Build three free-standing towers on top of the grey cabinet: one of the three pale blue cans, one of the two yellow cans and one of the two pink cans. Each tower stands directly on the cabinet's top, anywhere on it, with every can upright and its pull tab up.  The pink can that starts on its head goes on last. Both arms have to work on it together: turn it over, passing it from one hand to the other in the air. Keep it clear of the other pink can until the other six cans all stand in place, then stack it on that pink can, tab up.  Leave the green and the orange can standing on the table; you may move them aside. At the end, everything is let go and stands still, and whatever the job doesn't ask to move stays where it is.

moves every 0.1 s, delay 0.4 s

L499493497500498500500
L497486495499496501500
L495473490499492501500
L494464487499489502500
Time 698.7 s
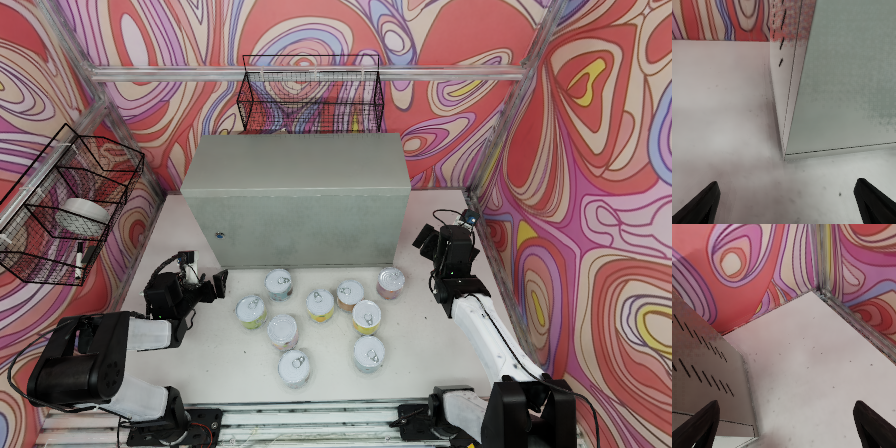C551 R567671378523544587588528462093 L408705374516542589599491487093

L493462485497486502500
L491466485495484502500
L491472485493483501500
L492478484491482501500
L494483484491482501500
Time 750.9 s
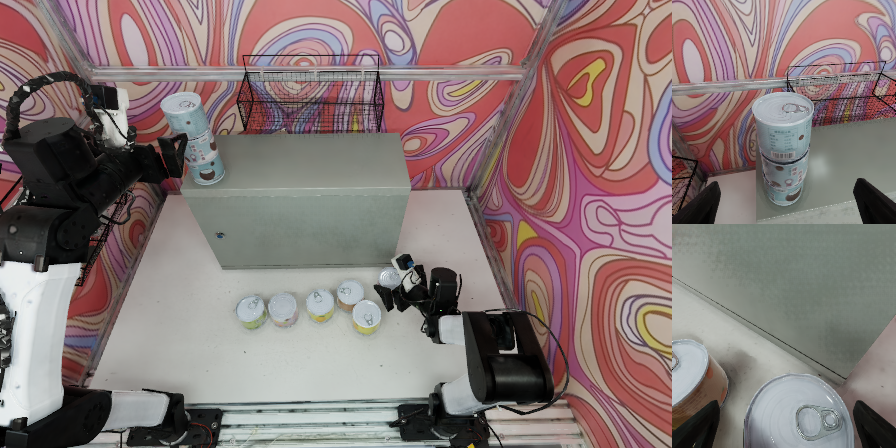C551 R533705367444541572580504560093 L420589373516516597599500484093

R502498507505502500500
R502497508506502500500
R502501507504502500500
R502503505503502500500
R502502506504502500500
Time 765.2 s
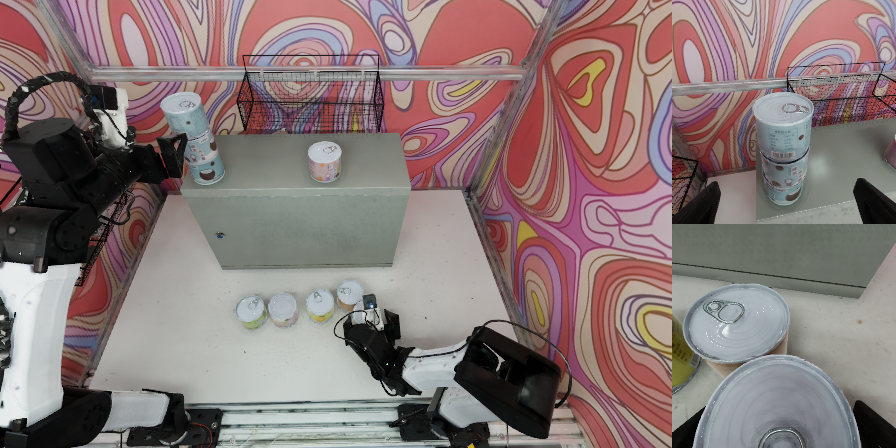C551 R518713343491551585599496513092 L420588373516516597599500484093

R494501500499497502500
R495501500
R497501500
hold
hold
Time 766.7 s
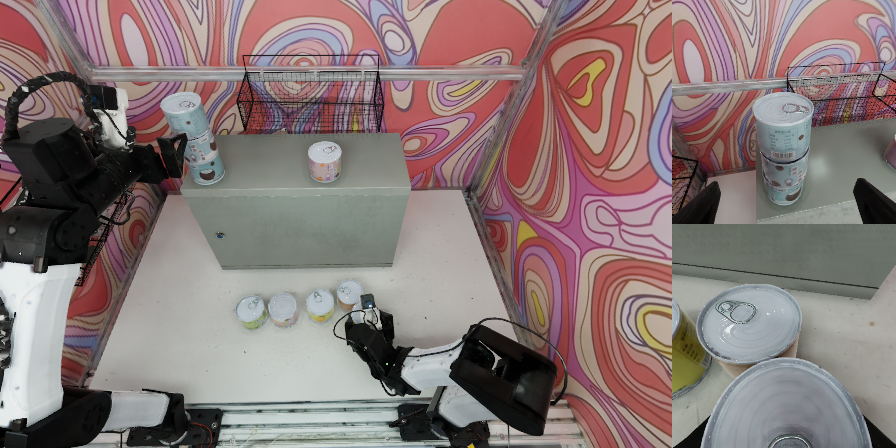C551 R516714343487552585599498516074 L420588373516516597599500484093

R501473500
R498460502
R495446505503501502490
R494438506503501502490
R499430508
R504425510502500499490
R511419517502499499490
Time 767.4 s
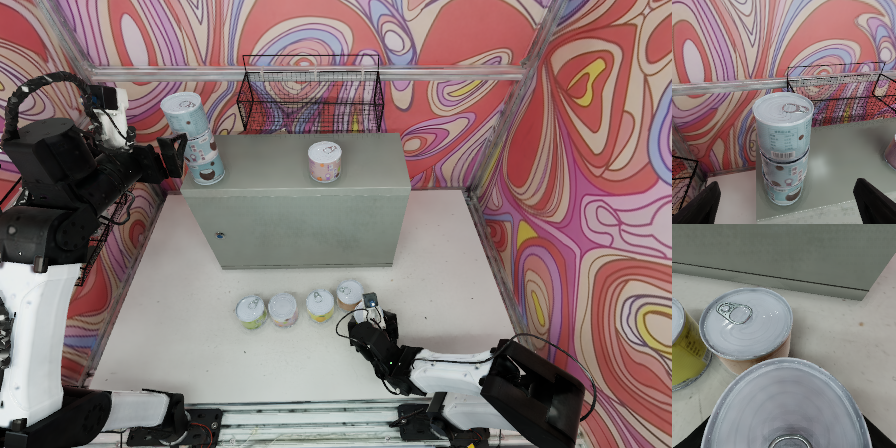C551 R517709342487553584599497517074 L420588373516516597599500484093

R514415521503498499490
R516414523504496499490
R513413523504494499490
R512410524505493500490
R510409524506492501490
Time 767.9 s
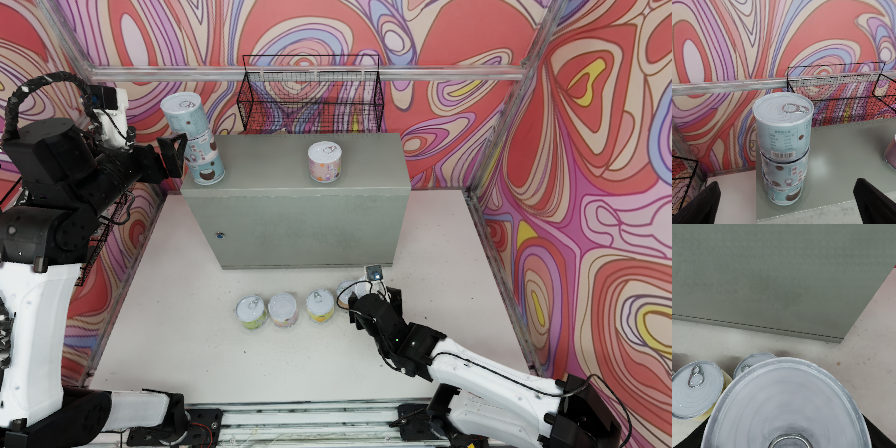C551 R518683348487551585599500515074 L420588373516516597599500484093

R509409525506491501490
R508411523506491501490
R508411522506491502490
R507412520507491502490
R505419522507491502490
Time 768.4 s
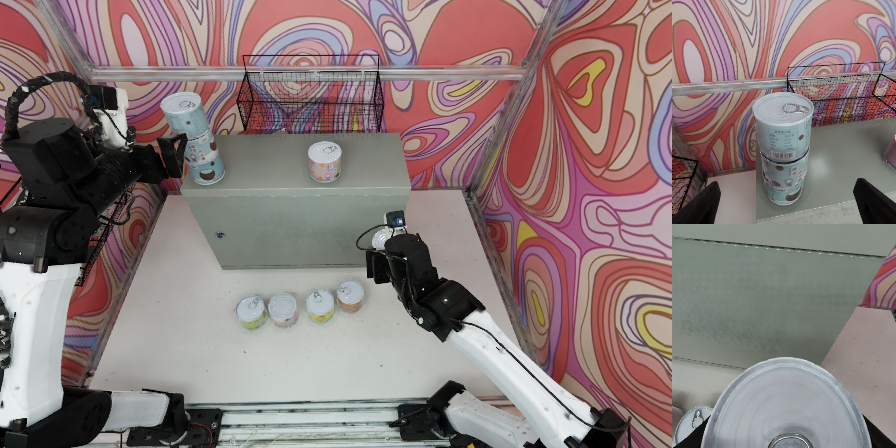C551 R527652360487549586599499515074 L420588373516516597599500484093

R502426525507492502490
R494444538507492502490
R488458550508493502490
R481476559508494502490
R478484563509495503490
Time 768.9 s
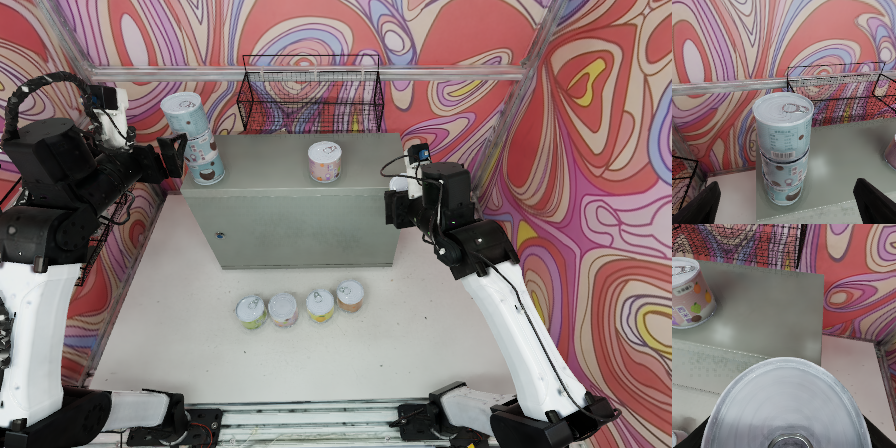C551 R533622373484546587598499519074 L420588373516516597599500484093

R481491550508496503490
R485489538509497503490
R491485519508498503490
R495480508508498503490
R496485503506498502490
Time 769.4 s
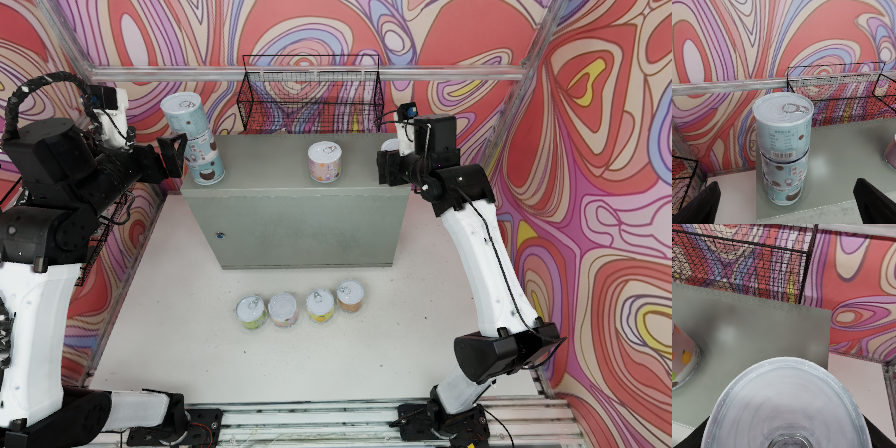C551 R529621395481550584597499523074 L420588373516516597599500484093

R496489503504498502490
R496494503502499501490
R496499503500499501490
R496499503
R496499503
R496498502
R496498503
R496499503
R496498502
R497498500
R497498499
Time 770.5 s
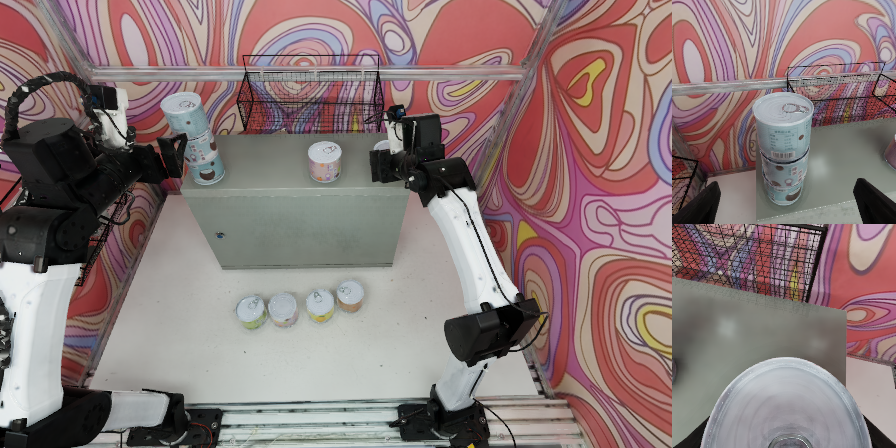C551 R528627402480553583597499524074 L420588373516516597599500484093

R498499499
R498499499
R499498499
R499498499
R499499499
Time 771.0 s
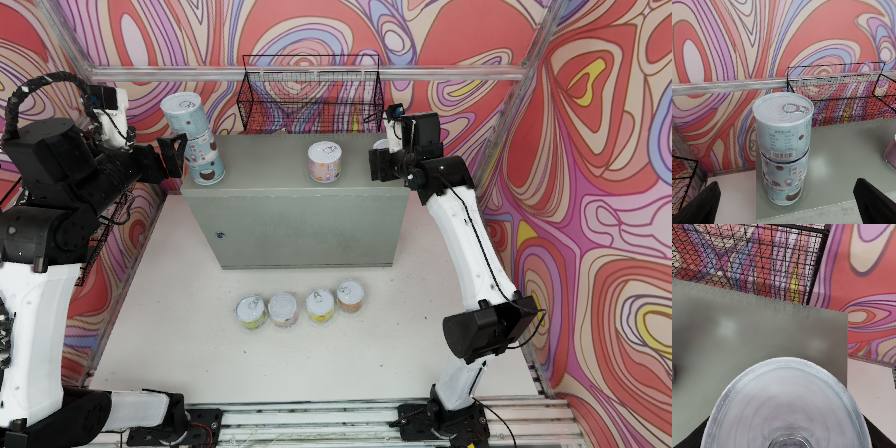C551 R527627403480553583597499524074 L420588373516516597599500484093

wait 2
R500499499501500501520
R500499499501500501520
R500499499501500500515
R502499500
R503498500
R503497500
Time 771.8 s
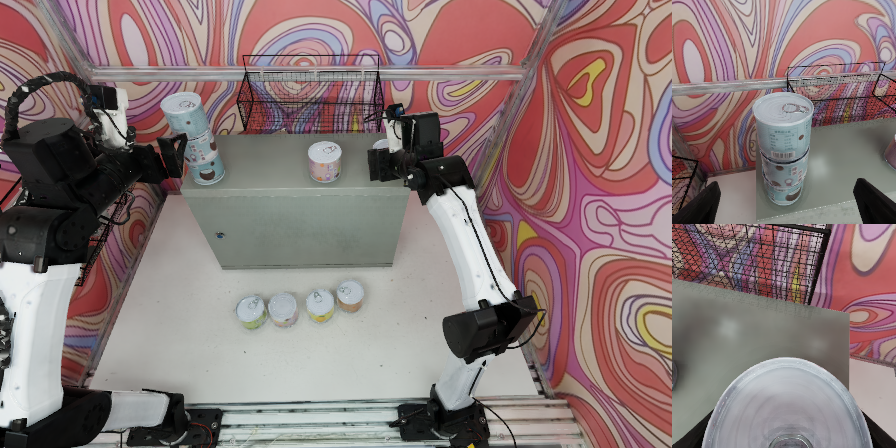C551 R527627403479553582597500525085 L420588373516516597599500484093

R506494487
R509491474
R514488454
R518480442503500500500
R513491437501496499500
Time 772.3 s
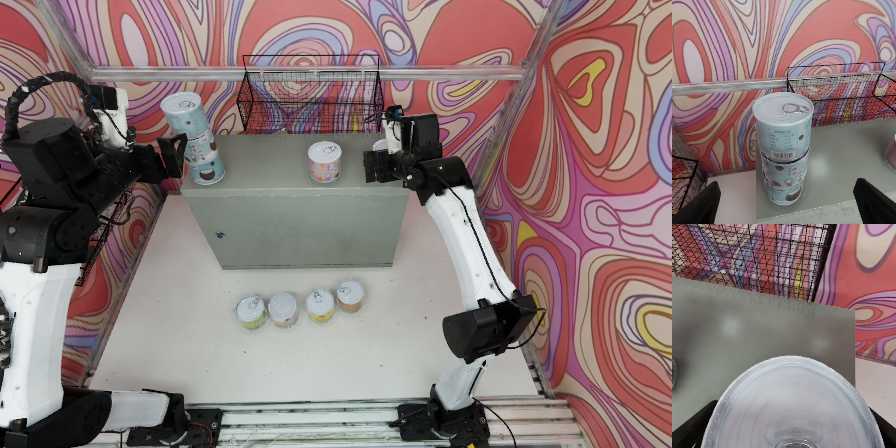C551 R526628403478553582597501525092 L420588373516516597599500484093

R506507437498491498500
R489541452490481495500
R475563467485474493500
R466576478483469491500
R464580478483466490500
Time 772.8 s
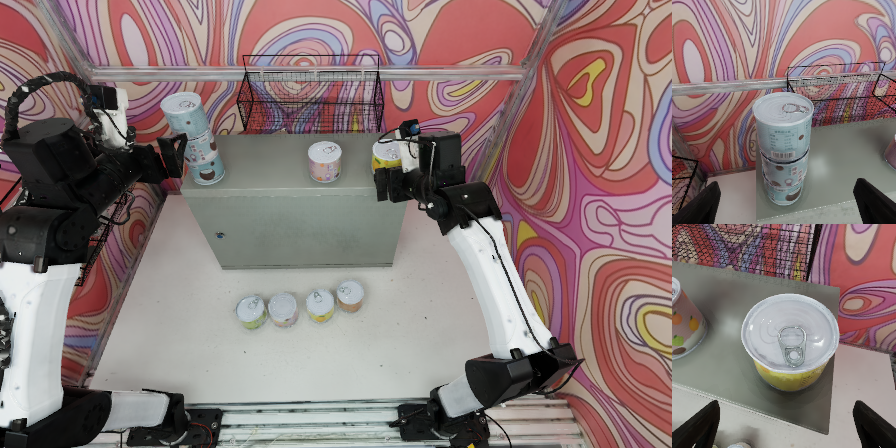C551 R531624383477551583596501526092 L420588373516516597599500484093

R466574476486464489500
R465569475488463489500
R466570474488462488500
R469572473488462488500
R473573472489463487500
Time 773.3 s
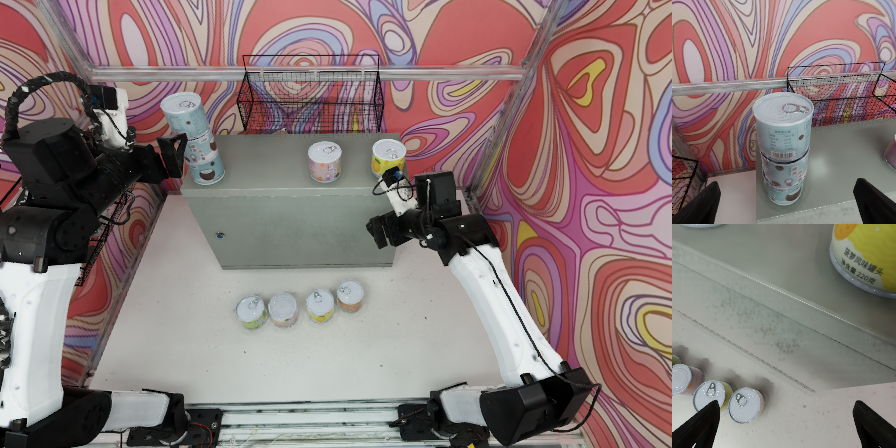C551 R525648370461567563585501552092 L420588373516516597599500484093

R476573471490463486500
R478571475492468488500
R480569481494473491500
R484557487496482495500
R487545493497488497500
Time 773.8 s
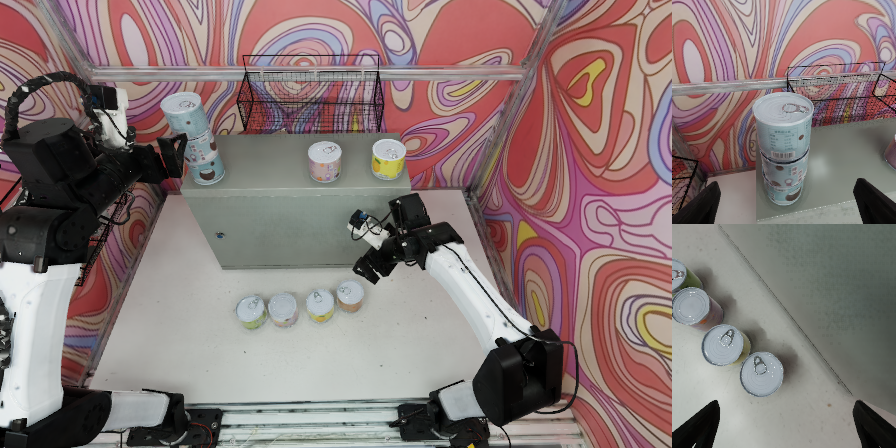C551 R515675361452581533556500583092 L420588373516516597599500484093

R490525496499493500500
R493513497499495500500
R496508494497496500500
R497508492496496499500
R498509490495496499500
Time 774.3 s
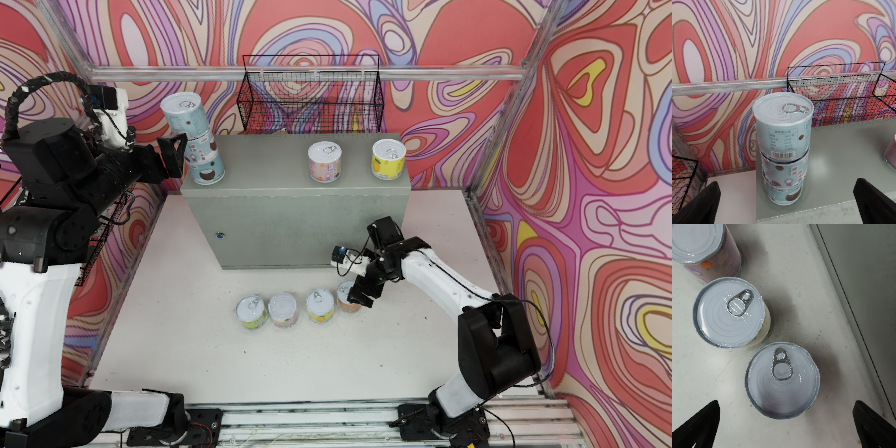C551 R509697357454587517535500594092 L420588373516516597599500484093

R498509489494496499500
R499509490494497499500
R499507490495498499500
R500504493496499499500
R500501496
